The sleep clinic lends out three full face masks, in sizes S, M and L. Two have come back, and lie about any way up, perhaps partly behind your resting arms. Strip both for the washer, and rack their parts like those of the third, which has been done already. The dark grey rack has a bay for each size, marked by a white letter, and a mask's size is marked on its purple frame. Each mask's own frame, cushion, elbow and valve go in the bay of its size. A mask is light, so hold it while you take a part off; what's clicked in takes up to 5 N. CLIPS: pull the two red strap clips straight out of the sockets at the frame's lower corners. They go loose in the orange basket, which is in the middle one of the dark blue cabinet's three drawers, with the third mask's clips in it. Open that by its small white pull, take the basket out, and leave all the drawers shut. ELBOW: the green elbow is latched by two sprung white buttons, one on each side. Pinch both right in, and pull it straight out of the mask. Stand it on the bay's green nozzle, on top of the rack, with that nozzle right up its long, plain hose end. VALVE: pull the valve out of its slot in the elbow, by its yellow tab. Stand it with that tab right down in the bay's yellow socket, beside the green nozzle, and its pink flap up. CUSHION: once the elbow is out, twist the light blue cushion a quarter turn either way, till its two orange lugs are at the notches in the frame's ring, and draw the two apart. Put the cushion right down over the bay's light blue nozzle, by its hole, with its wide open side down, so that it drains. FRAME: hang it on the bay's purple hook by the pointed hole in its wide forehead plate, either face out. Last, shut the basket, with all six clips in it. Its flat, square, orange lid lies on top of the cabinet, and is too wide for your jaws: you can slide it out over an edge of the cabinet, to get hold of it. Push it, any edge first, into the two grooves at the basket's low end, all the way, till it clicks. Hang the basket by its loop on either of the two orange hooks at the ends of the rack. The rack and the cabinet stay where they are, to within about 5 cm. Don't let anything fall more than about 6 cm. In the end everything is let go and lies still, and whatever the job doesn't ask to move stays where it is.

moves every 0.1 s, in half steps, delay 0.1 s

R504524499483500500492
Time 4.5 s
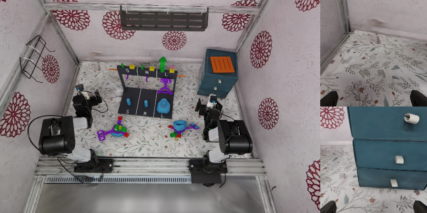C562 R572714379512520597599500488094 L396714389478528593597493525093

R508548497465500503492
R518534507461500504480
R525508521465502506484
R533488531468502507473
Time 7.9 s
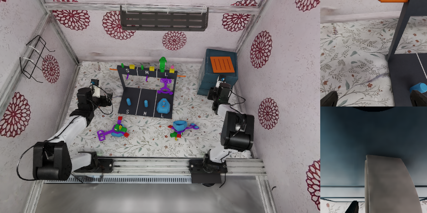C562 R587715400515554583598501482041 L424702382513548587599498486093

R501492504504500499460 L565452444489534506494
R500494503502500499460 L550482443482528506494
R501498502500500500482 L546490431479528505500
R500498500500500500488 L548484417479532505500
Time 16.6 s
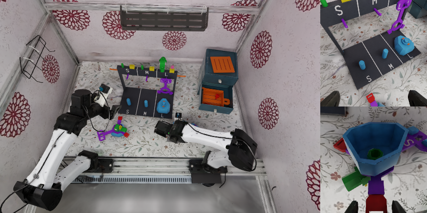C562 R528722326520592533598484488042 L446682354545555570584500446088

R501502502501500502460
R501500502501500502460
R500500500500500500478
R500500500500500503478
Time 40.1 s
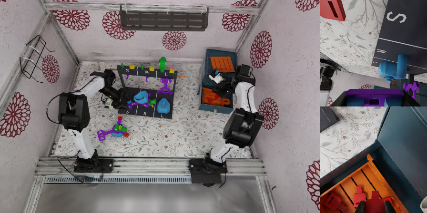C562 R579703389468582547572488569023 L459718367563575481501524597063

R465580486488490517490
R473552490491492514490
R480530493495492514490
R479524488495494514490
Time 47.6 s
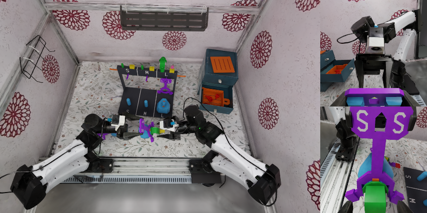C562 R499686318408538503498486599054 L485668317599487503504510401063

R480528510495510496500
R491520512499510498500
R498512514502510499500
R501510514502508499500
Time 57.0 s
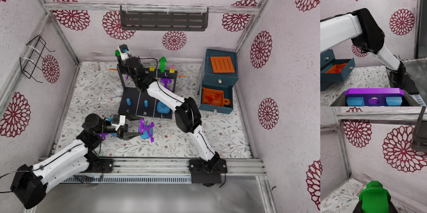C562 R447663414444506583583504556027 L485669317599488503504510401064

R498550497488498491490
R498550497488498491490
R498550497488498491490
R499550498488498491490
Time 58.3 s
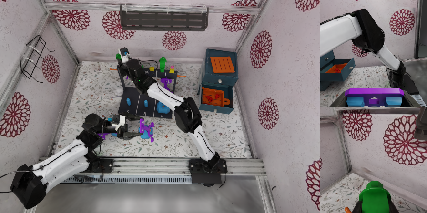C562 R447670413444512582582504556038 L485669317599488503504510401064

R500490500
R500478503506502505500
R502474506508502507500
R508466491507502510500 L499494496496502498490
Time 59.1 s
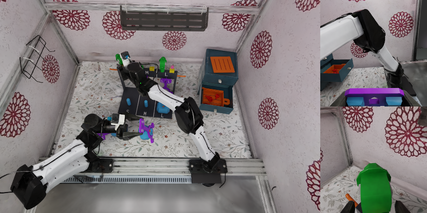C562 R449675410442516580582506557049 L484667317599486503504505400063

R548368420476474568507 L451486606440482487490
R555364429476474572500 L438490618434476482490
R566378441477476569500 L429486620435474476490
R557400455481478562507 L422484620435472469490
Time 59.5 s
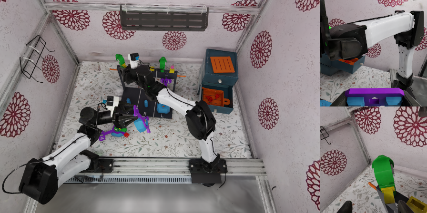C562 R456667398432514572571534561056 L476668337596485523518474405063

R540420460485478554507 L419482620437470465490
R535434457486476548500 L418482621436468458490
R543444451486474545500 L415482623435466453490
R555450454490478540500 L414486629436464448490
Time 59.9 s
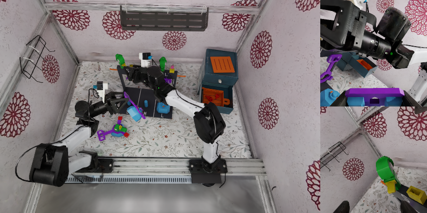C562 R463665395424507564556557560062 L463669358588483545527440424063

R559448459493480538500 L413488632437464445490
R545434457500478537506 L420494627442466449490
R531424452503476538506 L425496620447468449490
R537440445500474537500 L440496597460474460490
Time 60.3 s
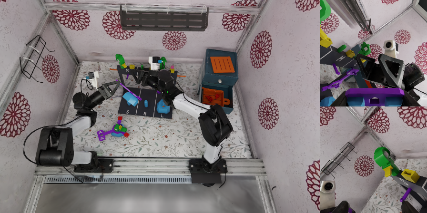C562 R470667391418503558543570557066 L451669378574482565522415452063

R549460441496474535500 L451500579469480468490
R555468439495472534507 L466502548479486478490
R547462440497472532507 L476506528486490485490
R538472437495472531500 L484510515490494490490
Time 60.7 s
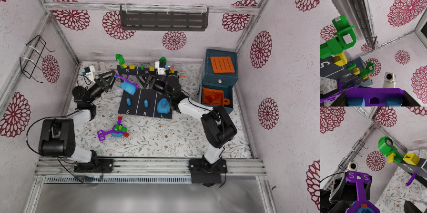C562 R477670385413497549527580553073 L445667389565481573513407464063

R537486435493472528500 L488510511492494493490
R528478437495470526507 L488510511495494496490
R520462443496470528507 L489508508496494498490
R497470440490466527500 L490508507
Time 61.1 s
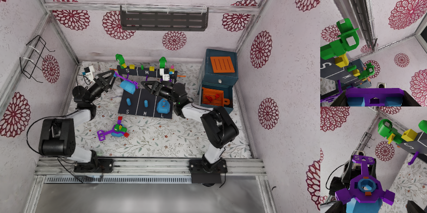C562 R481675378408493539513588546079 L444668389564481575511406467063

R482500436481462524500 L494506505
R467532445475462516507 L497506502
R455550459472466509507 L498506501
R465526469483476508500 L500504500
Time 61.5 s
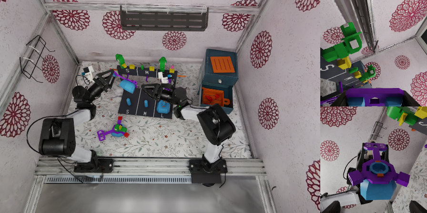C562 R479678372404487525497593537086 L443668390562481576511406467063

R482494479495486506500
R496470488506494508500
R500466493510498507500
R500468497510498507500
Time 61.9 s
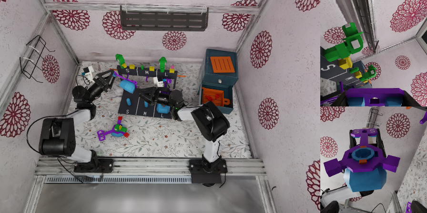C562 R475684369402489519494596528087 L443669390562482576511406468064

R500470497509498506500
R500472497509500506500
R500478500508500504500
R502482499
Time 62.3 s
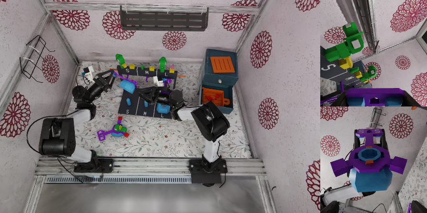C562 R475682369403487518493595530087 L443669390562482576511406468064

R502486499
R502490499
R502492499
R502494499
R502494499
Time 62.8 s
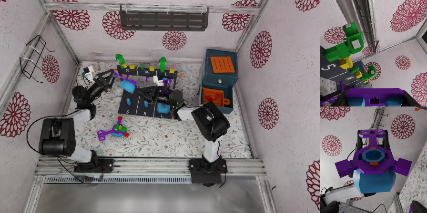C562 R475681369403486518492595531087 L443669390562482576511406468064

hold
hold
hold
hold
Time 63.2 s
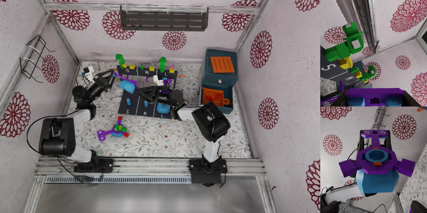C562 R475680368403485517491594532087 L443669390562482576511406468064

hold
R484500505
R469498508500500503500
R454498512501500504500
R445512516497500502500
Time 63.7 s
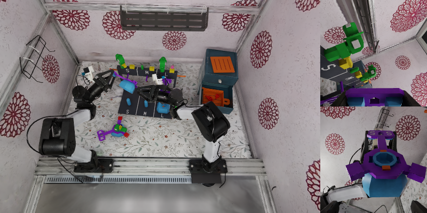C562 R473676368403482515489593535087 L443669390562482576511406468064

R445532521494500499500
R451536524493500498500
R463534517493502498500 L509500496
R473532510492502496500 L515502494500508500490
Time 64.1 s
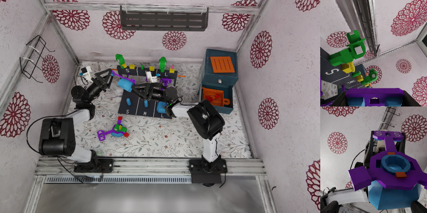C562 R467675370403480513486592537087 L440669391559481578512406469064

R485526506493502498500 L515502494500506500490
R488524507493502498500 L512502496
R489522508494502499500 L504502499
R489522508494502499500
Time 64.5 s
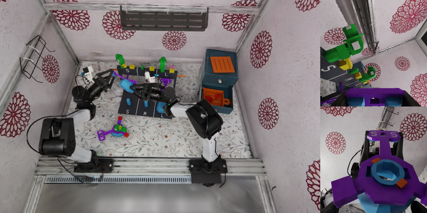C562 R465676370403481513486592536088 L443668390562481576511406468064

R490520507 L496502501
R496516505 L495502504
R501512504496502498460 L494500505
R504508505497502500460 L494498505
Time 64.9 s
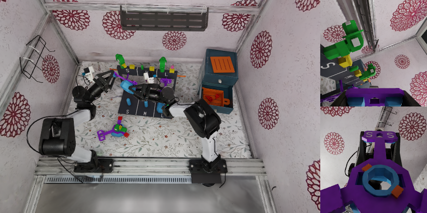C562 R463678370403481514487593535079 L443669390563482575510406468064

R504502502500500500460 L494502505
R504498499501500502460 L497502502
R503498498501500502460 L497502502
R502498499502500499460 L498504501
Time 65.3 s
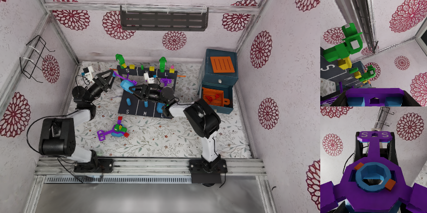C562 R463679371403482515488593533062 L443668390562481576511406468064

R501518504491504484490 L501508502503494520490
R499538508482508469490 L504512502506488538490
R501532504479512461490 L506496495514482552490
R503518498479512458460 L510472487520482557490
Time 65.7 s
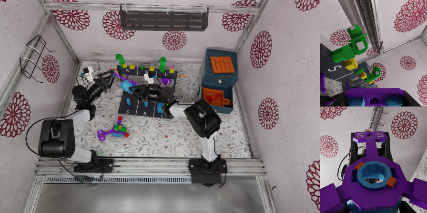C562 R463682372402489517494596528059 L442670391560486579520407468064

R506506495482514459460 L517456482527484560490
R508506494483514458460 L517456482528484561490
R508510497481514457490 L517460482528482561490
R508510497481514457490 L517462482528480561490
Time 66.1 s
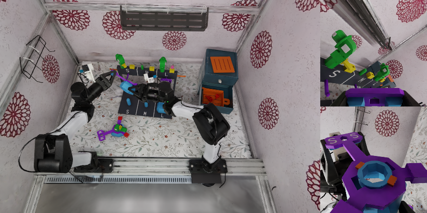C562 R464682371403507522511597520058 L445664387557492581547421459064

R509502496482512459490 L520460480530478560490
R510492493486512461490 L520458480530478560490
R507476492492510469490 L523458478530480557490
R504462492495508476490 L527456475532482556490
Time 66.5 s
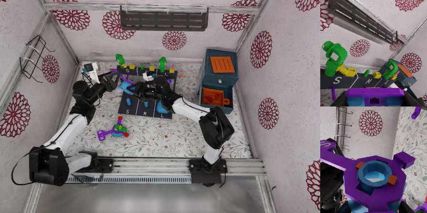C562 R463681371406525525528595511057 L450659384552497585570444455064

R504468492499504486490 L533458473527486547490
R506472491501502492490 L539460471525494537490
R508474491 L529468479517498522490
R507472492 L518472484511502512490
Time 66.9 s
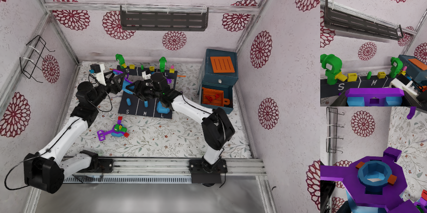C562 R463680371409533526536593507057 L455656380547498588583468455064

R505468494 L510470487508504504490
R505468494507500500490 L509468488508504501490
R505468494507500500490 L509468488508504501490
R504472495507500502490 L507472490506504501490
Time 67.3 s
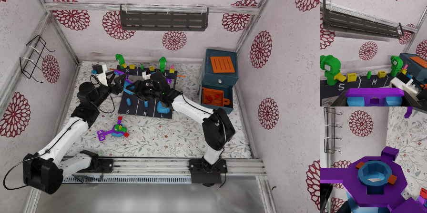C562 R463680371410535527537593506057 L456656380547498588584471454064

R499478496505500504490 L505478494
R498490497 L502490496
hold
hold
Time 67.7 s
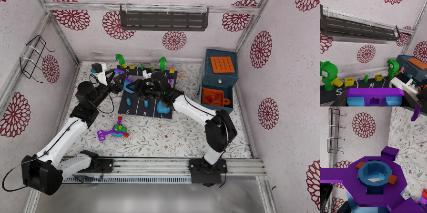C562 R464677370410533528537593508057 L456652379548496587584473452064

hold
R497500500500498500538
R497500500500498500538
R497500500500498500531
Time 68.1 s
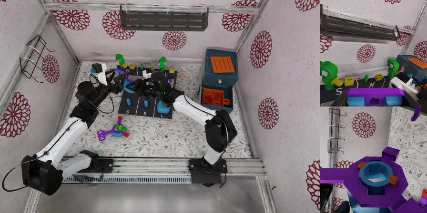C562 R464676370410533528537593509077 L457653378549497587584472452064

R500506500 L498492501
R500510500 L498488501506498498490
R500512500 L498488501506498498490
R500510500 L498488501506498498490
R498500501503498510500 L494484502499508478490
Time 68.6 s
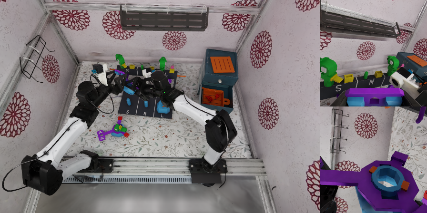C562 R463675370410532528536593510093 L457654378549499587583472452064

R495488504510496520500 L489482506491516457490
R497494502511494524500 L478492511483520448490
R497506500508494524500 L472510519475522443490
R499514498505494521500 L473526520469524445490
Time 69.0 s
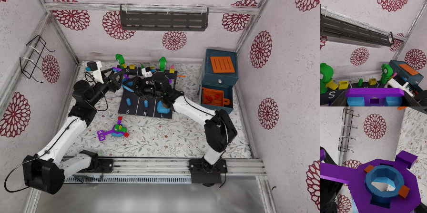C562 R462672370407522528528595517093 L454650379552491585576459449063

R500518500504494522500 L474532519469524445490
R500520503504494522500 L476538518469524448490
R499524506503494520500 L478546517469522448490
R501524504503496520500 L478556521468518457490
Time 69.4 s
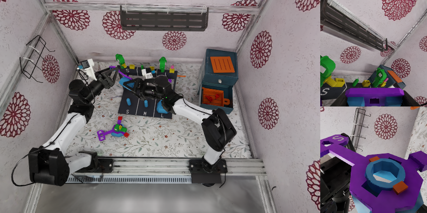C562 R462672369404511526517596522093 L448652384556487582558436450063

R502522503504496519500 L478564521468514464490
R502530503502496516500 L487550512475510476490
R502538506500496513500 L494538505481506484490
R502534506497498510500 L500530500487506490490
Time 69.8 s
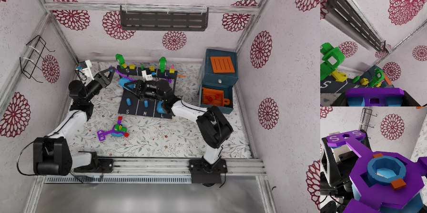C562 R461674370403502524508596525093 L445657387558487581545423455063

R504532505495498504500 L500528500490504493490
R506532505493500500500 L498528501489502496490
R506536505490500497500 L497528502490500497490
R508538507490502497500 L495528504490500497490
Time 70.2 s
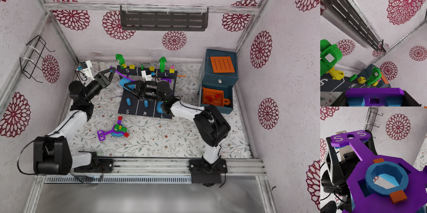C562 R461673369402498522504596528093 L446658386559486579542421455063

R506538508492502496500 L495524504492500499490
R506532508493502498500 L495518504493498500490
R505520506494502499500 L497506502
R502512503
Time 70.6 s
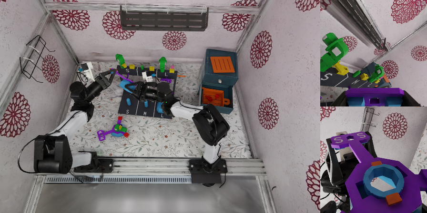C562 R461677370403499522505597525093 L445661387559489580541419458063

R500508500 L497496500
R500506500 L497494500
R500506500 L499494498
R500504500 L499492498
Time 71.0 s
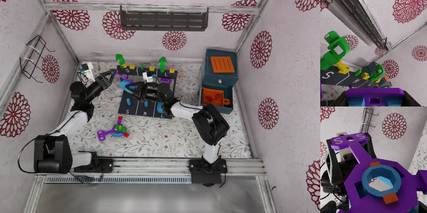C562 R462677370403499522504597524093 L445662387559490580541418459063

L499490498
L499490498
L499490498
L499492498
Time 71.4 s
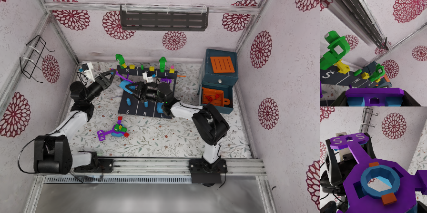C562 R462678370403499522504597524093 L445662387559490580541418459063

L498494501
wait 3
R500496497502498503500 L498496501499504488490
R501490494506496508500 L497494502497508480490
R502490496507496512500 L495502506493510473490
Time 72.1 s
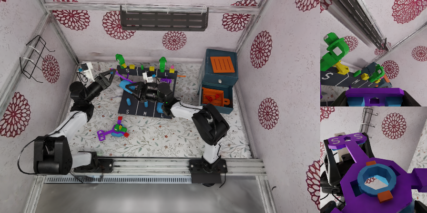C562 R462678370403499522504597524093 L445661387559488580540418458063

R504490495508494514500 L496516508489512471490
R503494498507494512500 L497532510484512475490
R504498499506496511500 L498542507483510478490
R504494499504496509500 L500536503486508485490
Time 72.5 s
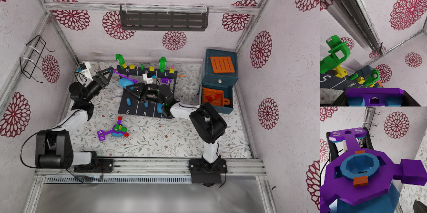C562 R462679370402495521500597525093 L443662389558484580530413461063

R503490498505498506500 L503526498492508489490
R503486498504498505500 L505514496495506494490
R503486498505498504500 L505514496496506495490
R503486498 L506518498495506496490
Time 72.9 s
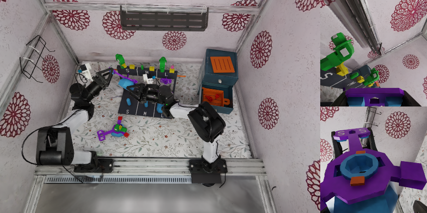C562 R462680370402493520499597525093 L443663389559484579526411463063

R503486498 L504520499495506496490
R503488500 L504518499493504498490
R502490499 L502512499
R500492500502500503460 L502504499
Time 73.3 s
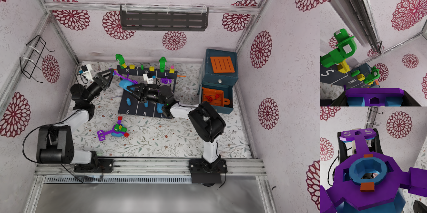C562 R462679370402492519498596526093 L443665389560485578524410464063

R500494500501500502460
R500496500501500502460
R500498500500500500460
R500498500500502500460
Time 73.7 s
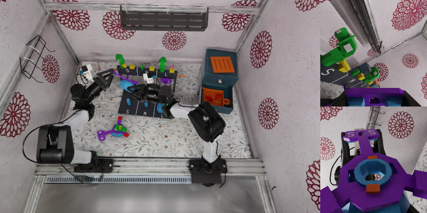C562 R462679370402491519497596527065 L443665389560485578524410464063

R498498501500502500460
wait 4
R498510501493502490490 L503502498504496515490
R496520501488504481490 L506504498506490528490
R498516501488506477490 L510494493511488539490
